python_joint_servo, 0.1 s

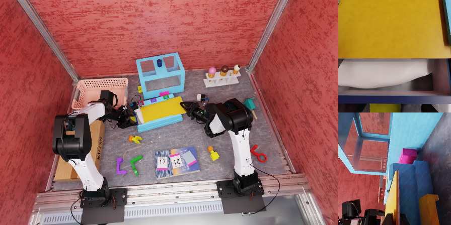R joints 16 133 46 82 -33 82, 443 -87 54, 65 75 -8, 4 -14 -99, 6. L joints -2 111 68 -34 38 69, 373 184 43, 15 -62 -77, -97 -24 0, 51. Camera -119 4 887, 53 -1 -85, -6 -100 -2
right.servo_j([0.275, 2.318, 0.805, 1.432, -0.582, 1.428])
right.gripper.move(0.006)
left.servo_j([-0.039, 1.931, 1.187, -0.601, 0.665, 1.196])
left.gripper.move(0.051)

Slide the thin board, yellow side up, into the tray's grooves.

right.servo_j([0.280, 2.299, 0.806, 1.411, -0.606, 1.453])
right.gripper.move(0.000)
left.servo_j([-0.041, 1.935, 1.192, -0.598, 0.669, 1.199])
left.gripper.move(0.050)
